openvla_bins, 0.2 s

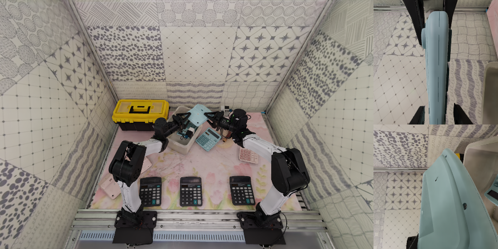R 111 -46 839, -81 -37 45, 12 65 75, 28. L 13 -47 859, 79 -54 30, 11 61 79, 33. Camera 883, 0 -64 -77

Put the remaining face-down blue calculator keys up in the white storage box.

128 128 128 128 128 128 0 128 128 128 128 128 128 80
